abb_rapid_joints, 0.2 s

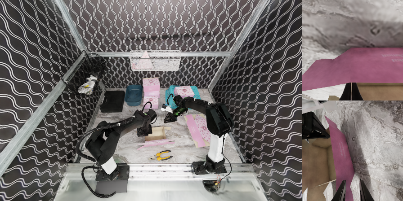R joints 20 117 81 -53 -50 -44, 312 -59 78, -25 73 -64, 80 -21 -56, 21. L joints -42 100 66 -56 1 -46, 220 104 52, -3 0 -100, 7 -100 0, 2. Camera -60 72 799, 63 -3 -78, -5 -100 0
T_ROB_R: MoveAbsJ [19.5,117.2,81.1,-53.3,-50.2,-43.5], vmax, fine, tool0;
T_ROB_R: g_MoveTo 20.8;
T_ROB_L: MoveAbsJ [-42.0,100.1,65.5,-56.3,1.4,-45.7], vmax, fine, tool0;
T_ROB_L: g_MoveTo 1.9;

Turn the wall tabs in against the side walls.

T_ROB_R: MoveAbsJ [16.8,110.5,67.3,-31.5,-50.8,-27.0], vmax, fine, tool0;
T_ROB_R: g_MoveTo 13.0;
T_ROB_L: g_MoveTo 0.0;
